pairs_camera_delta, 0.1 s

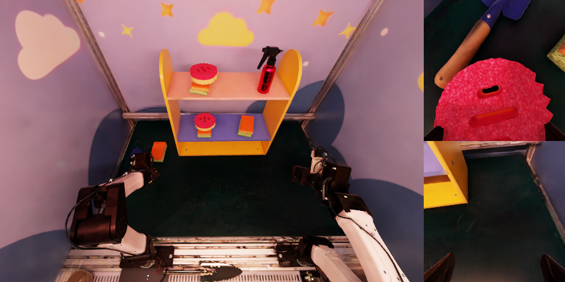R 401 126 704, 11 -21 97, 99 12 -8, 97. L -346 184 845, -36 19 91, 77 -49 41, 84. Camera 799, 1 -63 -78

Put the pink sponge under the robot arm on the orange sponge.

R: position x=+0 y=+0 z=+0 rotation rx=+0.0 ry=-0.1 rz=+0.0 | L: position x=+1 y=-5 z=-8 grip=-41
